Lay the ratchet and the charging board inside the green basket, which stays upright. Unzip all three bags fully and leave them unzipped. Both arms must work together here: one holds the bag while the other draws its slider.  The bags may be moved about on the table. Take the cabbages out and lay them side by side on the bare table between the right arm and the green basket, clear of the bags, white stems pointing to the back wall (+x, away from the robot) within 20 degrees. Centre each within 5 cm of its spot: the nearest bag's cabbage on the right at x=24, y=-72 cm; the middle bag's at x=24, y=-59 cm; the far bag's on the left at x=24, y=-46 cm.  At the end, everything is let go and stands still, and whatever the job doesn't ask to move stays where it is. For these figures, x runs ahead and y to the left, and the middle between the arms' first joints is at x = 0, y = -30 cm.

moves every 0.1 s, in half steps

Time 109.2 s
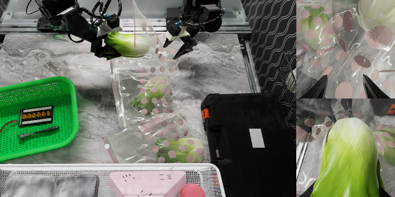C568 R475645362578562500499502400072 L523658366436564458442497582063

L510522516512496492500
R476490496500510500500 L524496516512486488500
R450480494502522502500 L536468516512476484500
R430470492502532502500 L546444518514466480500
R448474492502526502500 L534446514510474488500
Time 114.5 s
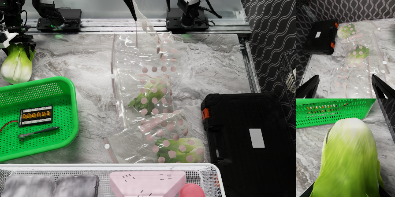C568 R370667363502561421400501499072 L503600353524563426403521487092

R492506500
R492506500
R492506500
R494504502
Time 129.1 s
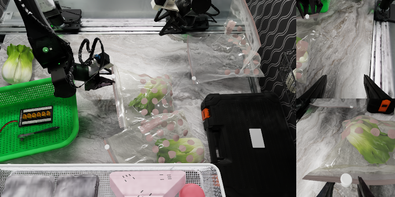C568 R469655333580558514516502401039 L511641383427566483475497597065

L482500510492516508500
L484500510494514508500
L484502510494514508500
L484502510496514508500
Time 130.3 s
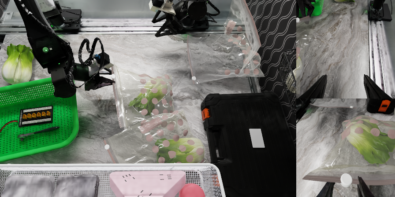C568 R469655333580558514516502401039 L509644384423563489483497599065

L498492502
L500494500
hold
hold
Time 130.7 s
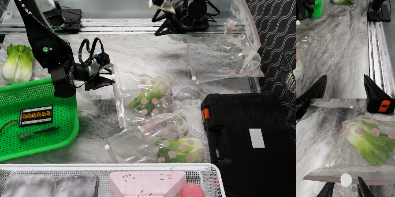C568 R469655333580558514516502401039 L508644384422562489485499599065

hold
hold
hold
hold
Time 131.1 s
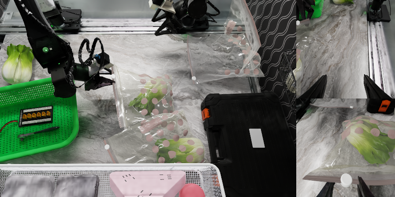C568 R469655333580558514516502401039 L508643384422562489485499599065

hold
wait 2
R500500500502498500492
R500500500500498500492
R502500498500498500484
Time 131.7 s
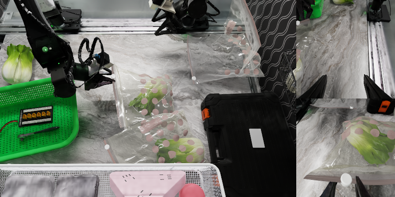C568 R469654333580558515517502401032 L508643384422562489485499599065

R500504500500500500484
R500504500500500500484
R500506500500500500487
R500506500500500500490
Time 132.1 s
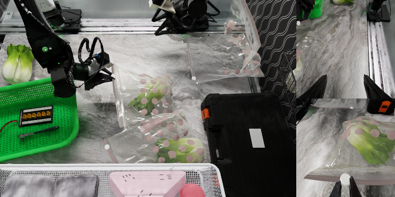C568 R469654334580558515517502401014 L508643384422562489485499599065

R500506500500500500490
R500506500500500500494
R500504500500500500494
R500502520498504498494
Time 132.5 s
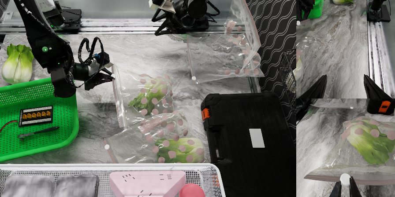C568 R469654334580558515517502401014 L508643384423562489485498599065

R500502542496506498490
R496500570498508500490
R496496586502508502490
R498496588502508504490
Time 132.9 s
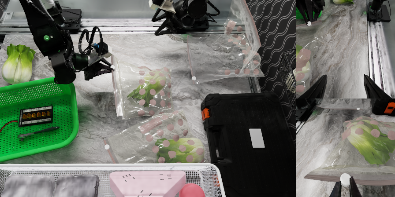C568 R468654345581557513515501401014 L508643384423562489485498599065

R496496584500508504490
R498496550498508502490
R496498550498508502490
R496498554498508502490
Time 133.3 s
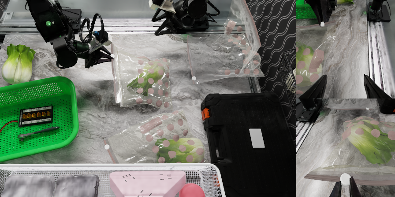C568 R467654357581557512513502401014 L508643384423562489485498599065

R496498546498508502490
R496498556500508504490
R496500558498508504490
R496500546498508504490
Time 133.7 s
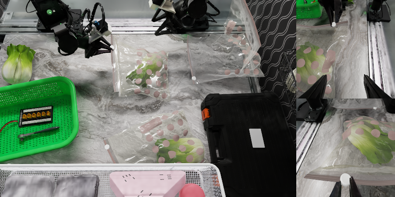C568 R466654368581557511512503401014 L508643384423562489485498599065

R494500554500508504490
R494500556498510502490
R494502544498508502490
R494500552500508502490
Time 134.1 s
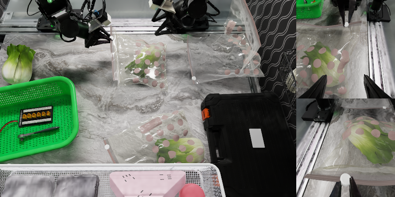C568 R464654378581558511511503401014 L508643384423562489485498599065

R496502552500512504490
R492502572498512504490
R490502580500512504490
R492502568498512502490 L492526500500500500492
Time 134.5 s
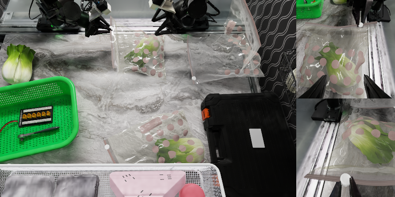C568 R463654392581558511512503401014 L508643384422562489485499599064

R496502554498512500490 L486548498500500500492
R498500540498512500490 L484564498502500500495
R500500518498512500490 L490554496
R502500498496512500490 L494542490
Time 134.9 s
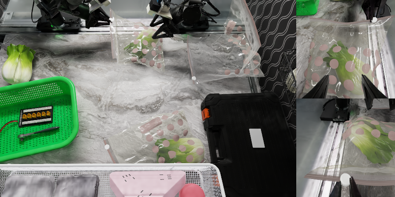C568 R462653401581558511512503401014 L506650385422562491487498599058

R502500486496512500490 L496538490498494498500
R502502484496510500490 L496542494
R502502484494510500490 L498538496
R502502486494510500490 L502532498502496496500
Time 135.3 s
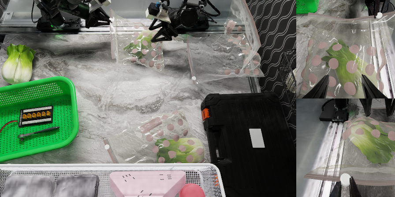C568 R462653400581558511510503401014 L505654384422562490486498599058

R502502486496508500490 L504530500502496494500
R502500490496506500490 L506532504506496492500
R502500492 L506536506508494492500
R500500496 L508536506508494492500
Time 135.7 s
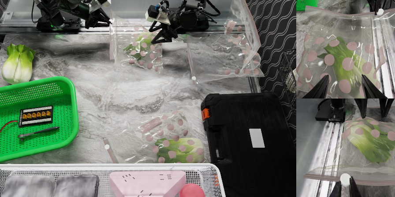C568 R462654399581558506507502400014 L505656384423563490485498599058

L506530506506494492500
L506524504504496494500
L506524506504496494500
L508524506504496494500
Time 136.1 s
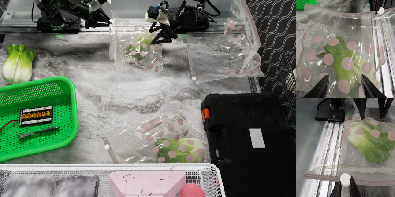C568 R462654399581558506506501400014 L505657384424564490485497599058

L508524506504496494500
L508524506504496494500
L508524506504498494500
L508522506504498494500
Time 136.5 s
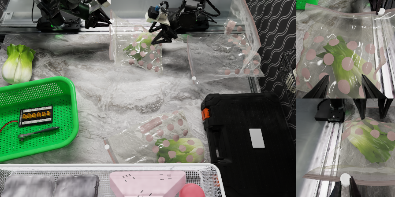C568 R462654399581558506506501400014 L505657384423563489484497599058

L508522506504498492500
L508522506504498492500
L508522506504498492500
L508522506504498492500
L508522506504498494500
L508522506504498494500
L508522508504498494500
L508520508504498494500
R502500500502498500505 L508524508506498492500
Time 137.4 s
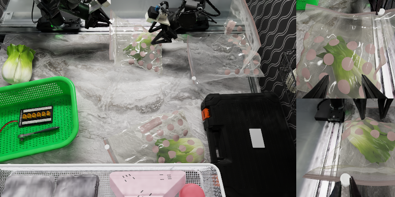C568 R462654399581558506506501400014 L505657384423563489484497599058

L510528508508498490500
R504498476500494498500 L510528508508498490500
R508494454496488494500 L510526508508498490500
R512494428496490496500 L510526508506498490500
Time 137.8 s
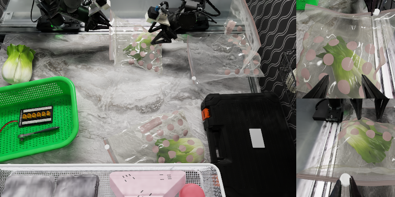C568 R462654396581558506507501400014 L505657384423562489484497599058

R512496420498492496500 L512526508506498490500
R508494448498494496500 L512526508506498490500
R508496446498494498500 L510526508506498490500
R506502440500498500500 L510526508506498490500
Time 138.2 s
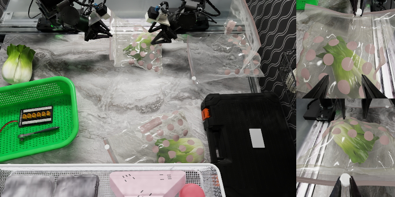C568 R463655385581558507508500400014 L505657384423563489484497599058

R506500450 L512526508506498490500
R506500442 L512526508506498490500
R504504436502500502500 L512526508506498490500
R508504416 L510526508506498490500
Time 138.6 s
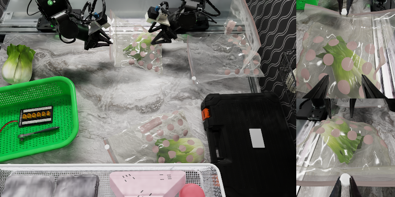C568 R464655375581558507508500400014 L505657384423563489484497599058

R508506412 L512526510506498490500
R506504418504500502500 L512526508506498490500
R504504428 L510526510506498490500
R504504440 L510526510506498490500
